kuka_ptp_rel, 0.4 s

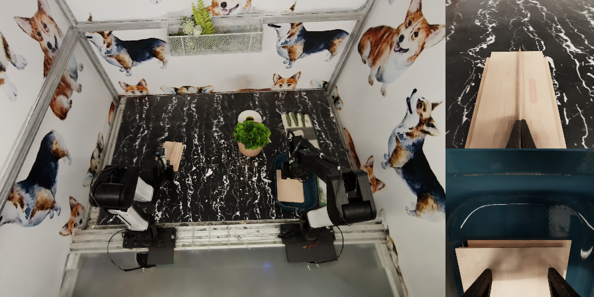R joints 6 80 38 -37 3 13, 238 -282 27, 17 -3 -98, -10 -100 1, 58. L joints -6 94 9 54 4 2, 323 263 25, 84 -15 -52, -17 -99 1, 2. Camera -191 1 983, 52 1 -86, -3 -100 -3

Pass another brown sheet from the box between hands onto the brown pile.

R: PTP_REL {A1 0.17, A2 0.89, A3 -1.40, A4 -0.78, A5 -0.03, A6 0.24}
R: GRIP(57.6)
L: PTP_REL {A1 -0.24, A2 -0.01, A3 0.06, A4 -0.29, A5 -0.21, A6 -0.13}
L: GRIP(0.0)
